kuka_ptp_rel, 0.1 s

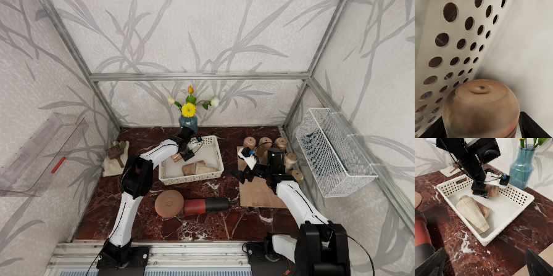R joints -2 71 40 -8 -51 -31, 319 -186 195, 52 76 -39, 82 -57 -2, 93. L joints -27 139 113 -39 -13 32, 519 74 40, 48 0 -88, -74 -55 -40, 78. Camera -91 -45 878, 64 -1 -76, -4 -100 -1

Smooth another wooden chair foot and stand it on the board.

R: GRIP(94.4)
L: PTP_REL {A1 0.02, A2 -0.04, A3 -0.13, A4 0.10, A5 0.02, A6 0.04}
L: GRIP(76.7)
